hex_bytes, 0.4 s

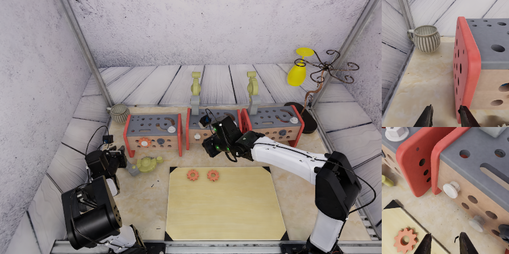R 52 692 499, -45 71 55, 79 2 62, 30. L -326 731 504, -2 33 94, 100 1 1, 28. Camera 848, -2 76 65, 100 2 0

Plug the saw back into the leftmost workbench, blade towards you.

800800800800800800ADABF0655A1775771087BB50
